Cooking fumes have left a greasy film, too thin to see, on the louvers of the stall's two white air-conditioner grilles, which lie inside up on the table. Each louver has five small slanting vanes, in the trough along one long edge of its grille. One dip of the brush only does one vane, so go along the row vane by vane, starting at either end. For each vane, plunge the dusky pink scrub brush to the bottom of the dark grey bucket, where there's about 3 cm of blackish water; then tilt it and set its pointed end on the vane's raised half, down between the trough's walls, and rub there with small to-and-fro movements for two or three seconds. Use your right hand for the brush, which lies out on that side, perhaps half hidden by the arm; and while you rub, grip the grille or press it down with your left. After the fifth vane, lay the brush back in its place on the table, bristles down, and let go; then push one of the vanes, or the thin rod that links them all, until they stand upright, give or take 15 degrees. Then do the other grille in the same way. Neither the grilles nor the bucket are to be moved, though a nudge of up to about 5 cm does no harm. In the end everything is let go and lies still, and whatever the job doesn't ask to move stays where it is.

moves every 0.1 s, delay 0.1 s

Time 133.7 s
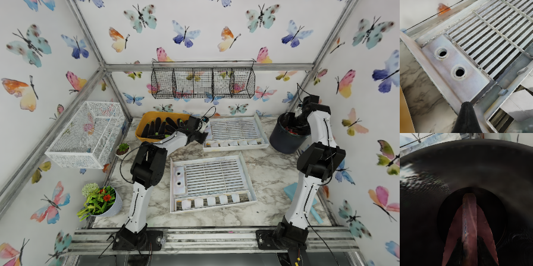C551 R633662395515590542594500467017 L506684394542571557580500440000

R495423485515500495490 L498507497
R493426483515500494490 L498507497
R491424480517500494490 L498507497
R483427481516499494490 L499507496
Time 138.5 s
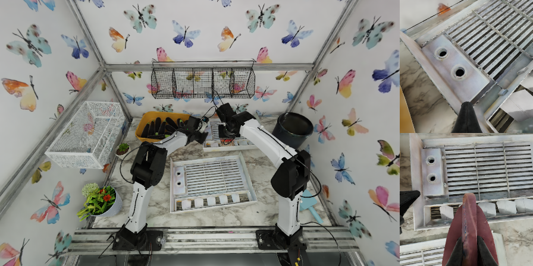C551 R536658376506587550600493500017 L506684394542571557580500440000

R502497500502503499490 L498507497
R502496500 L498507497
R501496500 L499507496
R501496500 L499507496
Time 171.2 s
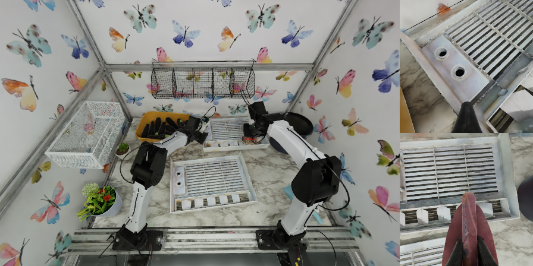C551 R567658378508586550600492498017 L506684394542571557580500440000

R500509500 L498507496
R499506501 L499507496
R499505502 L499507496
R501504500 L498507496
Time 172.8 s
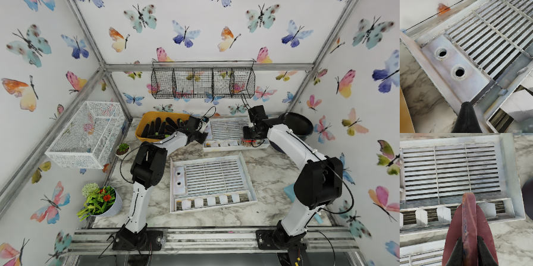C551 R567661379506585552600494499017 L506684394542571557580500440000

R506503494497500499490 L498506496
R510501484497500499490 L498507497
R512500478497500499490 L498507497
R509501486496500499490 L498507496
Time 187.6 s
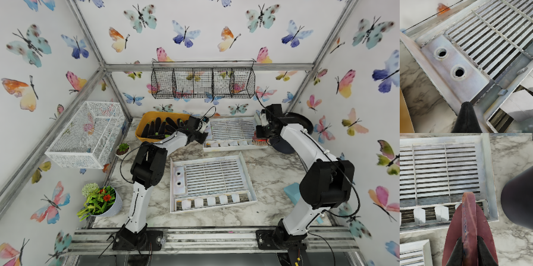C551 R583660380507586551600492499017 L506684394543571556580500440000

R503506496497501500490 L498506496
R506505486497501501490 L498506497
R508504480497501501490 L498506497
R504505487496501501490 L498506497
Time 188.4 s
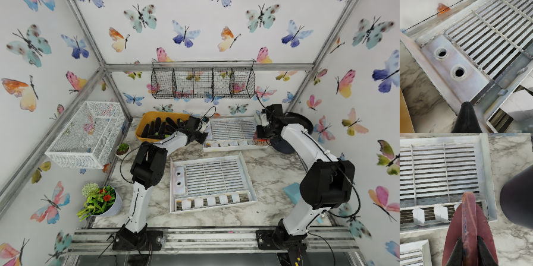C551 R584660380507586551600492499017 L506684394543571556580500440000

R502506496497501501490 L498506497
R504505485497500501490 L498506497
R506504479496500500490 L498506496
R502505487496500501490 L499506496
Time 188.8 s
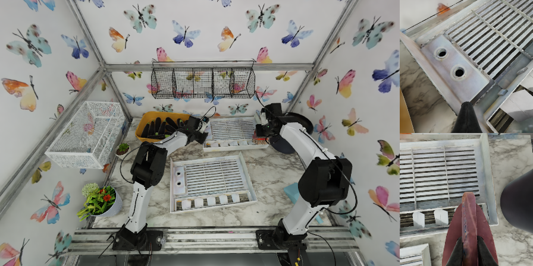C551 R584660380507585552600492499017 L506684394543571556580500440000

R499507498495500501490 L499506496
R497509509496501501490 L498506497
R495509515497501501490 L498506497
R499508508497501501490 L498506497
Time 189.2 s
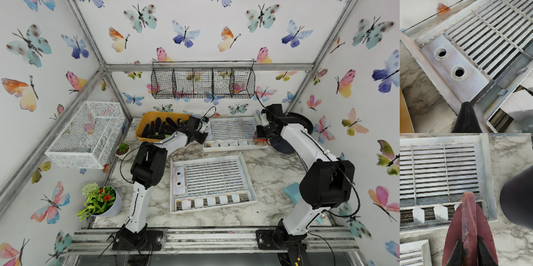C551 R584660380507586551600492499017 L506684394543571556580500440000

R502507496497501501490 L498506497
R501497493497501501490 L498506497
R500487494497501501490 L498506497
R500472492497502500490 L498506497
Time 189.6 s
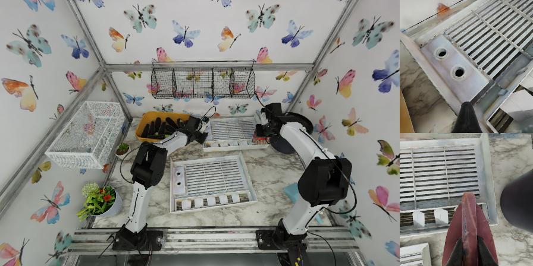C551 R584660380507586551600492499017 L506684394543571556580500440000

R499458492499504500490 L498506497
R499459494501504500490 L498506497
R504473483503511498490 L500500500
R509486471505517496490 L503493504
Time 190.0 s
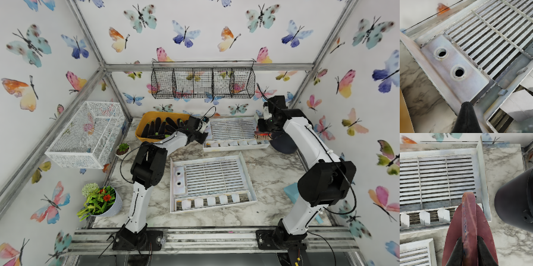C551 R583649380509584553600491497017 L506684394543571556580500440000

R515496463508521494490 L503478505
R519500465512524493490 L503463506
R517498481512520494490 L502460506
R518499486514521494490 L502453507504499498500
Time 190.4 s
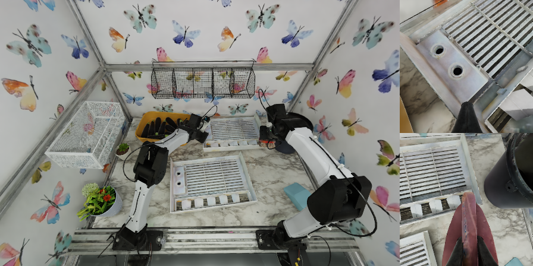C551 R587650366524581553597484480017 L506684393539578549580498440000

R519500486517523493490 L503448509507499497500
R521504477518526492490 L505449513510499496500
R524502473519528491490 L507450516512500494500
R526499476520529491490 L508451518513500493500
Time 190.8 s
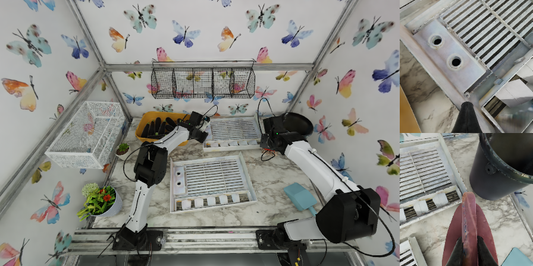C551 R591655358539573556590481461017 L505683391537581545580497440000

R528498478521530490490 L508451518514500493500
R531500480521530489490 L509451518514500493500
R533502481521530489490 L509451518514500493500
R536503484520530488490 L508452518514500493500
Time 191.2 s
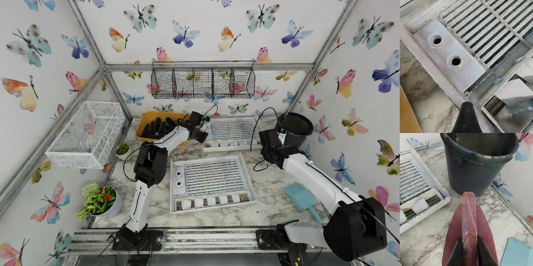C551 R596658351555562555579482441017 L505683391537581545580497440000

R537503486521530488490 L508455517513500493500
R539504491521530487490 L507460514511500494500
R542508493520530487490 L506467511510500495500
R545513496518530486490 L504477508507500496500
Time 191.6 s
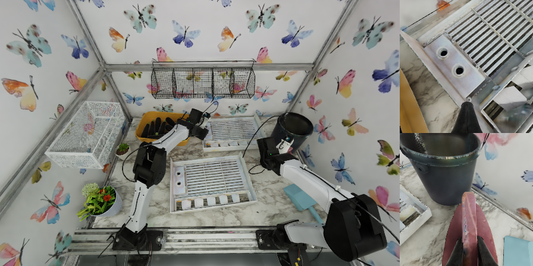C551 R604662348572549549562488422017 L506676394539577551580499440000

R546515496517530486490 L502491504503500498500
R542519499516527486490 L503504498500504502500
R538522501515525487490 L503510493498507506500
R530528503512520489490 L506511490499512509500
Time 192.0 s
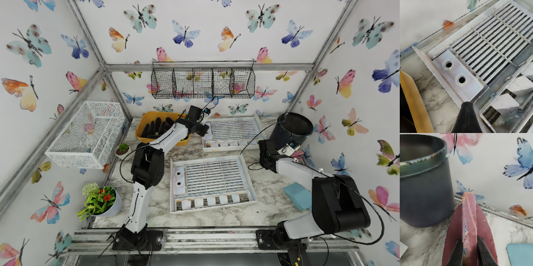C551 R617671349587536534538496408017 L507669396541572556579502439000

R524532504509516490490 L508513486498515512500
R519531504507513491490 L507519484497516513500
R514525501505511492490 L510524479495520516500
R510518497504509493490 L512531475494523518500
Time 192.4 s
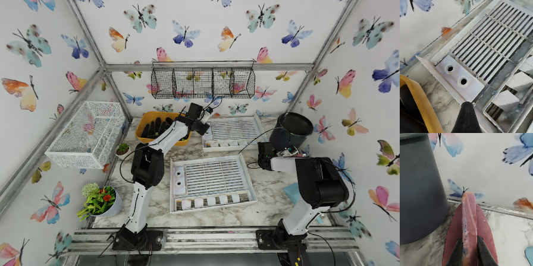C551 R622682352591532527529499404017 L508665395541573555573510432000

R508509496503507494490 L513535473494525520500
R506507495500505496490 L513540471493526522500
R506506494498504496490 L512541470492526522500
R506506493497504496490 L511540470493526523500
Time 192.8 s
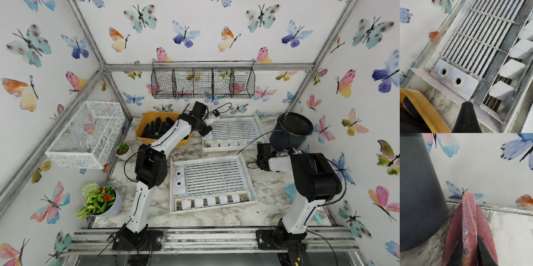C551 R623683353592529526526504404017 L512665391541577549555522419000

R506506493497504496490 L508540470493526523500
R506507492496504496490 L506540470493526524500
R505505492496504497490 L502538476492519519500
R503504494496503498490 L498542480492513515500
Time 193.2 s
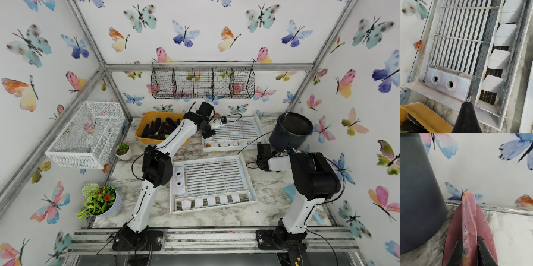C551 R624684352593527524524504403017 L517667387538583541530531410000

R501503496497501499490 L495544483491508512500
R500503498 L495545485492506510500
R500503499 L496545486492505509500
R500502499 L497545487492504509500
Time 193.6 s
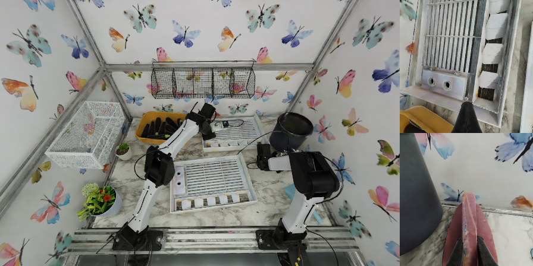C551 R624684351594525522522502403017 L516672384534587536520531407000

R500502499 L500537490494504507500
R500502499 L501535491495504506500
R500502499 L501536490494504506500
R500502499 L499536490493503506500
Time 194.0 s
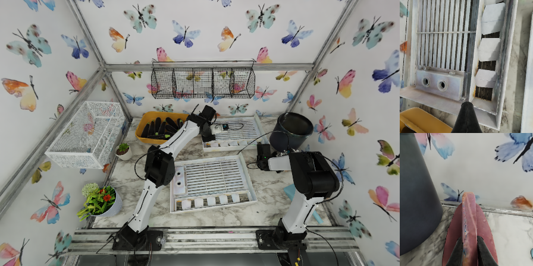C551 R624684351594525522522502403017 L516674383533587536518532407000

R500502499 L500531491494502505500
R500502499 L499531491494502505500
R499502499 L499531491494502505500
R499502499 L499531490493502505500
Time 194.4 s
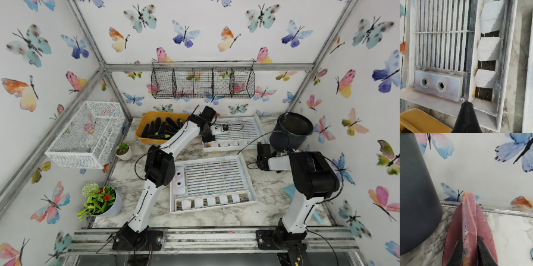C551 R624684351594525522522502403017 L517674383533587536517532407000

R499502500 L499527491494502505500
R500502499 L499521493495501504500
L497512494496500502500
L497503497
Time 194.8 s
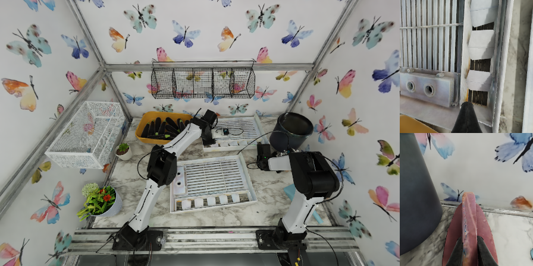C551 R624684351594525522522501403017 L517682382531590531514528405000

L498499498
L499497500
L499497501
L500496501
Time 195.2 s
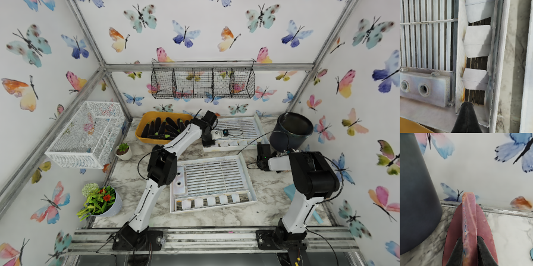C551 R624684351594525522522501403017 L516683381530591530514527405000

L501496501
L502496501
L501496501
L502496501
L502496501
L502496501
L501497501
L501498501
L501498500
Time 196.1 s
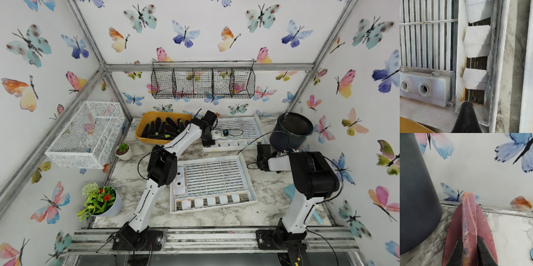C551 R624684351594525522522501403017 L517682381530591529514526405000

L501498500
L501498500
L500498501
L500498501
hold
L501498501
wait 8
R499501501500500501532
R499501501500500501532
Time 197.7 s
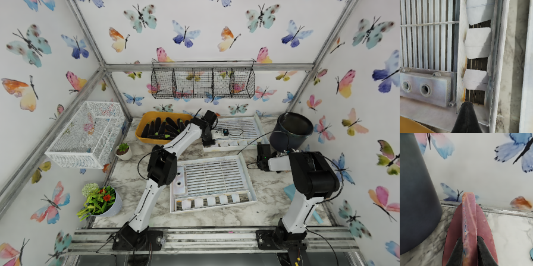C551 R624684351594525522523501403019 L517682381530590530514527405000

R499500501501500500525
R500495502503501498500
R501493503503502498500
R500492503503502498500
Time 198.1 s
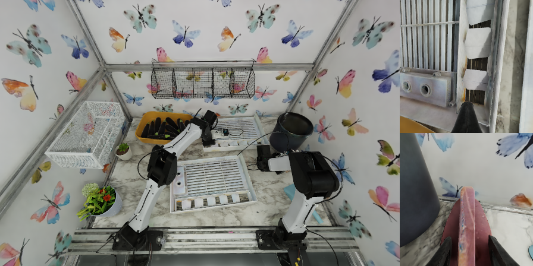C551 R624687350593528522524499403047 L517682381530590530514527405000

R496485502503500497500
R493479502502499496500
R489471500501498495500 L500509500500499503500
R485463499501497495500 L500517501500499506500
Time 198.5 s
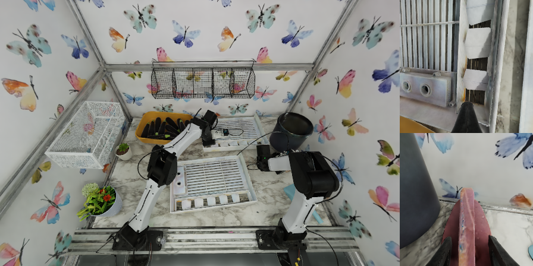C551 R624686350594527522523499403047 L517682381531590530514527405000

R488468499501498496500 L500527503500498509500
R494477499501500497500 L499538503498497512500
R499486499 L497544500497497512500
R499489500 L494542497496497511500
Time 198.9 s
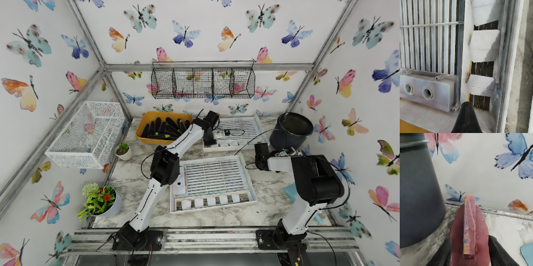C551 R620680350594525524526498403047 L519687383526591532514529405000

R499489501 L492533497497497509500
R499489502 L493526498497498508500
R499489502 L494522498498498506500
R499491502 L494519497498499506500
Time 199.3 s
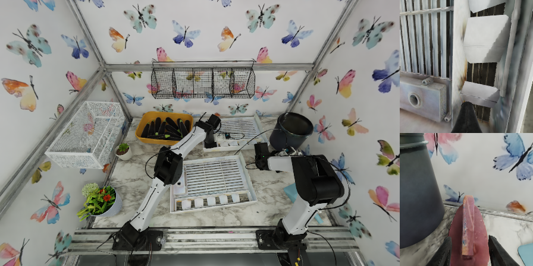C551 R621679350594524524525498403047 L518691384522592532515529405000

R499494501 L494517495498499505500
R499498501 L495516495497499505500
L496516495498500502500
L498515496498501500500
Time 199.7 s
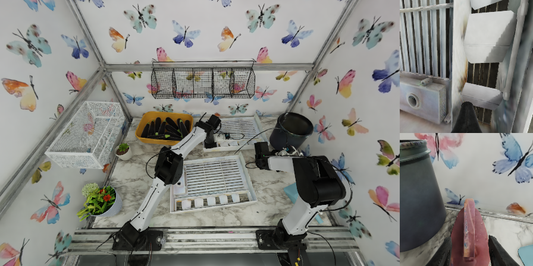C551 R620677350594523524525499403047 L518692384521592532515529405000

L500514496499502497500
L502508497499503494500
L506502498500503492500
L508499498500504491500
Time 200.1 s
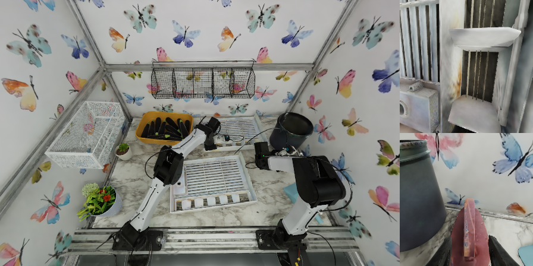C551 R620677350594523524525499403047 L519695383524592532515529405000

L510500498500505490500
L513500498500505488500
L516499499500506487500
L518499500500506486500
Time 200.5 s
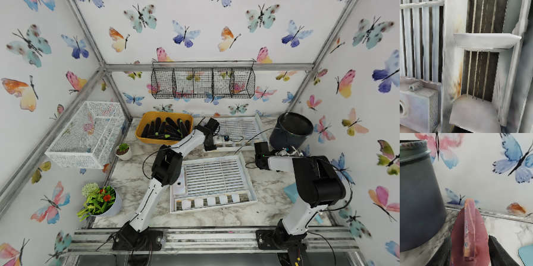C551 R620677350594523524525500403047 L519696383527591532516529406000

L517499500500506487500
L517499500500506488500
L517500501500506489500
L516500501500506490500
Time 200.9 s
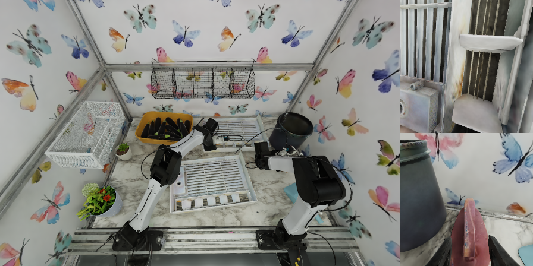C551 R620677350594523524525500403047 L519695382530590532516528405000

L512497500500505492500
L508493499500505494500
L504489498501504496500
L500486497500504497500
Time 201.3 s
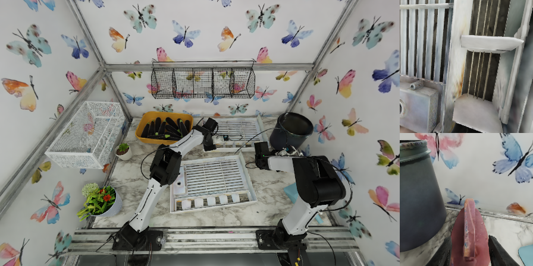C551 R620677350594523524525500403047 L519695382531590531516527405000

L498476496500504497500
L496468494500503497500
L495462493500503497500
L494460492500503497500
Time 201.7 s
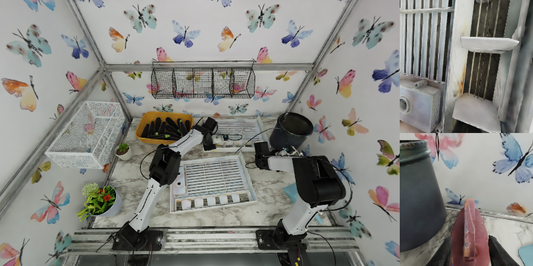C551 R620677350594523524525500403047 L519693382533589531515527405000

L493465493
L492470495
L492474497
L492474498501500500500
